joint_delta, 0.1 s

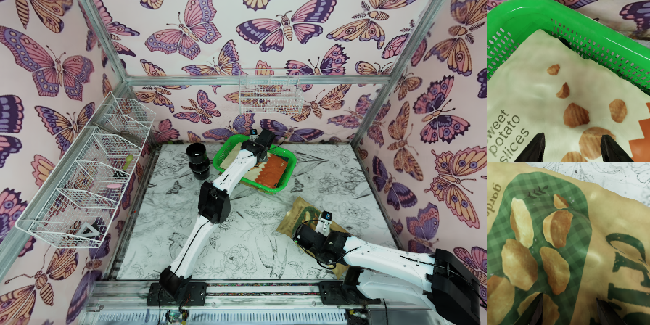R joints 55 63 28 -42 35 73, 182 -213 57, 56 -19 -80, -36 -93 -3, 45. L joints -34 151 153 -60 -24 -33, 550 21 124, 63 7 -77, 11 -99 -1, 48. Camera -118 67 883, 64 0 -77, 0 -100 0

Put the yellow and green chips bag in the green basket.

R512521574425525515498 L477350310512490483499
